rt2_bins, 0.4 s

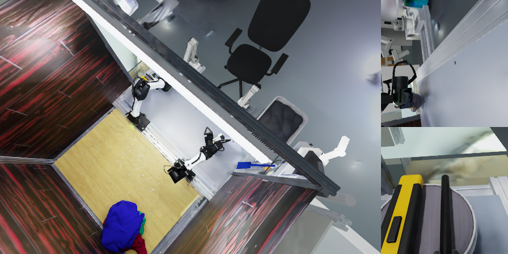R -381 -450 83, 2 -94 -35, -100 0 -4, 10. L -337 244 162, -62 -67 -40, 16 39 -91, 93. Camera -51 335 1369, -18 -18 -97, -69 73 -1

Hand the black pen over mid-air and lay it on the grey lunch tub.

0 128 128 128 129 127 128 199 128 128 128 128 128 128 0
